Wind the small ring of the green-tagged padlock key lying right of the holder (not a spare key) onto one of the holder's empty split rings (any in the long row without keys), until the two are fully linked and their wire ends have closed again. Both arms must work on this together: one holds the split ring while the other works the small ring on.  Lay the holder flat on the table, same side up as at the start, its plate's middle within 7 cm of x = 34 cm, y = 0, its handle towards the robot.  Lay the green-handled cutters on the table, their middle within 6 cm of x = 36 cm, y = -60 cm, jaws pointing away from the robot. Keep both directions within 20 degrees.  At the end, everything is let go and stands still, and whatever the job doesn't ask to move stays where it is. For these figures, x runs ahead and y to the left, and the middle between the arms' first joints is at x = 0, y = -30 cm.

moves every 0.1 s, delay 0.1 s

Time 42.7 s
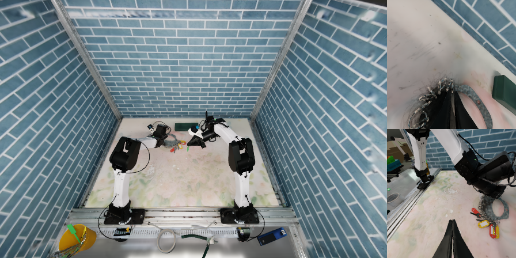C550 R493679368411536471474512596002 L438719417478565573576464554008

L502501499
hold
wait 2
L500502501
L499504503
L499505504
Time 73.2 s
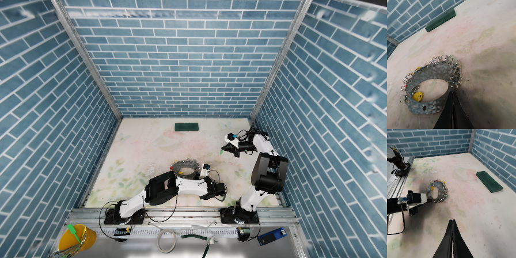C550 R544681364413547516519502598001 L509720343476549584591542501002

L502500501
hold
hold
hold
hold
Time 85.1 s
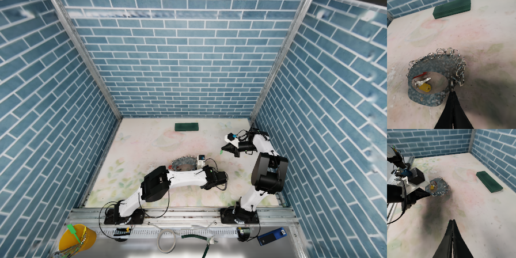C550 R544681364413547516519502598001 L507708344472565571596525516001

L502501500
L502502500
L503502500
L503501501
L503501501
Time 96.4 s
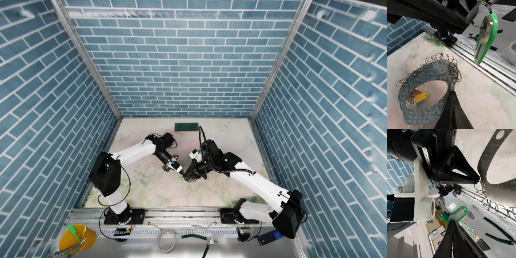C550 R491667316418555485556582492001 L486688327568559456436518426001

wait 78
R498505503498497501490
R496511505497495501499
R495516508495492501499
R494518511495492501499
R495515512495491502499
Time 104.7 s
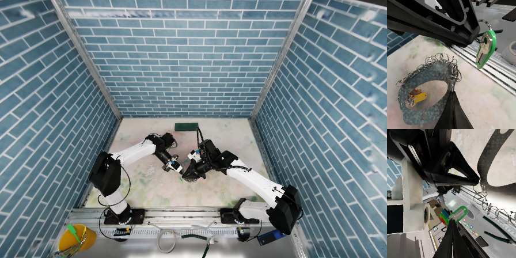C550 R489672318419554477557582490001 L486688327568559456436518426001

R495513510495490503499
R496512510495489503499
R498514509494488502499
R500510504495491502499
R502509503494492502499
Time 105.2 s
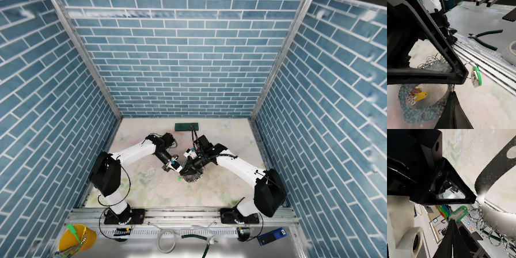C550 R486677323421551465557582492001 L486688327568559456436518426001

R503508501494492502499
R502508505493492502499
R503508502494494501499
R505507500494494500499
R506505500493494500499
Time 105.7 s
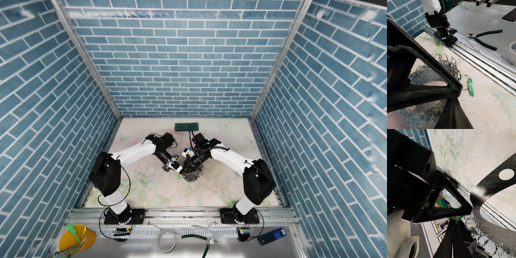C550 R486680324424549457556583495001 L486688327568559456436518426001

R505506504492494501499
R506509504491494500499
R506507500492495500499
R506504498493497500499
R506504498495498499499
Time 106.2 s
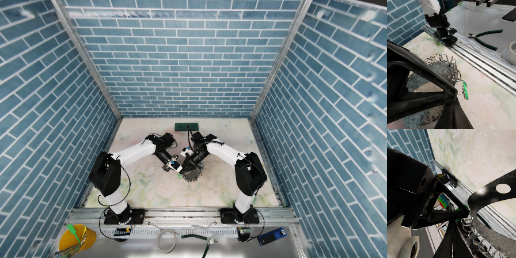C550 R485681326427546450555583496001 L486688327568559456436518426001

R505503498495500499499
R504503498495500499499
R504503498495501499499
R504503498495500499499
R503503499496500499499
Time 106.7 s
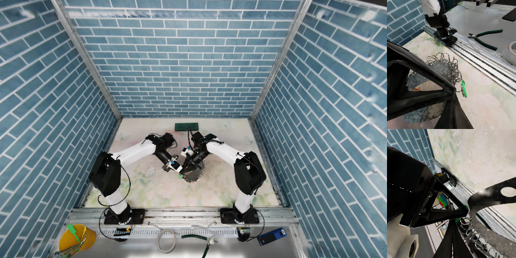C550 R486681327427545449555583495001 L486688327568559456436518426001

R502502498497500499499
hold
hold
hold
hold
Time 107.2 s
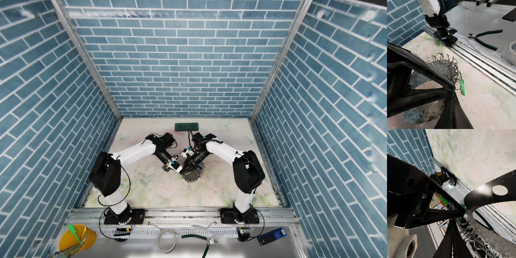C550 R487682326427545448556583493001 L486688327568559456436518426001

hold
hold
hold
hold
hold
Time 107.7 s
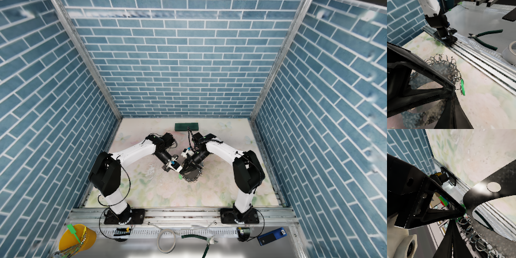C550 R487682326427545448556583493001 L486688327568559456436518426001

hold
hold
hold
hold
hold
hold
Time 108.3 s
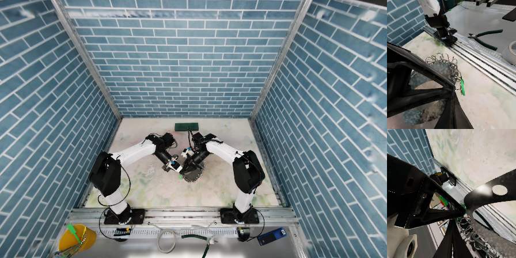C550 R487682326427545448556583492001 L486688327568559456436518426001

hold
hold
hold
hold
hold
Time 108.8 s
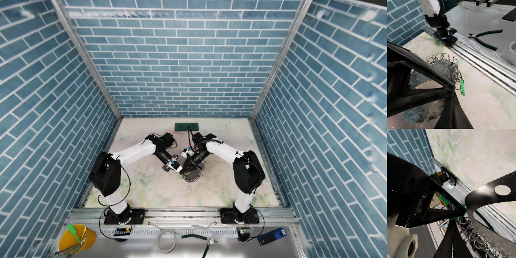C550 R487682326427545448556583492001 L486688327568559456436518426001

hold
hold
hold
hold
hold
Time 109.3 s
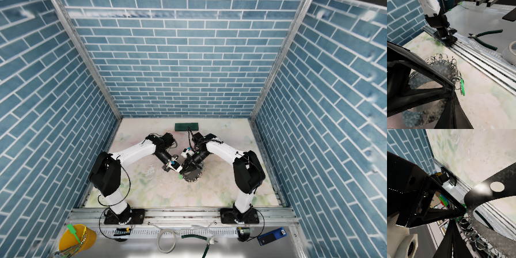C550 R487682326427545448556583492001 L486688327568559456436518426001

hold
hold
hold
hold
hold
hold
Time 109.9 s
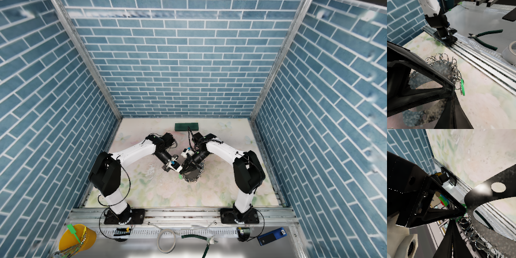C550 R487682326427545448556583492001 L486688327568559456436518426001

hold
hold
hold
hold
hold
